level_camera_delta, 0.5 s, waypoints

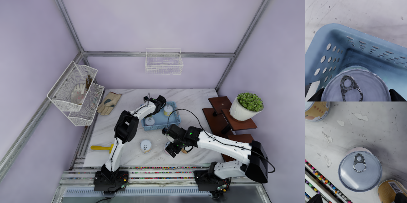R 137 775 278, -20 97 17, 66 0 75, 87. L -26 826 568, -30 85 44, 87 6 48, 75. Camera 892, 1 77 63, 100 -1 0

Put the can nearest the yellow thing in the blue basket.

R490554509501501499501 L502506503503500497488
